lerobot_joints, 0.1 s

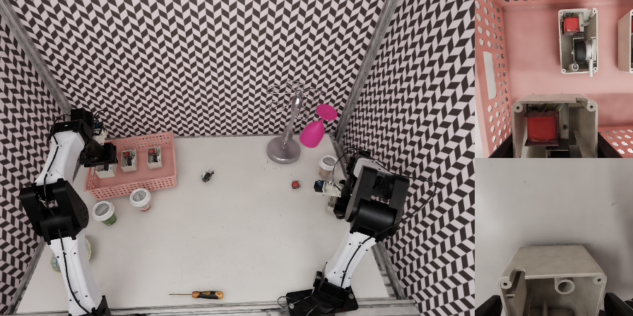R joints -31 106 68 -50 0 -91, 285 -476 33, 3 -2 -100, 86 -51 4, 88. L joints 5 130 127 -68 1 3, 517 347 140, 33 1 -94, 3 -100 0, 56. Camera -147 -36 874, 64 -9 -76, -14 -99 0
{"right_j1.pos": -30.8, "right_j2.pos": 105.7, "right_j3.pos": 68.0, "right_j4.pos": -49.6, "right_j5.pos": -0.1, "right_j6.pos": -90.6, "right_grip.pos": 94, "left_j1.pos": 4.7, "left_j2.pos": 130.2, "left_j3.pos": 127.2, "left_j4.pos": -67.7, "left_j5.pos": 1.4, "left_j6.pos": 3.2, "left_grip.pos": 60}

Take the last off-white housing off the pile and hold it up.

{"right_j1.pos": -30.8, "right_j2.pos": 105.7, "right_j3.pos": 68.0, "right_j4.pos": -49.6, "right_j5.pos": -0.1, "right_j6.pos": -90.6, "right_grip.pos": 94, "left_j1.pos": 5.1, "left_j2.pos": 129.6, "left_j3.pos": 125.0, "left_j4.pos": -62.7, "left_j5.pos": 0.5, "left_j6.pos": 1.3, "left_grip.pos": 16}
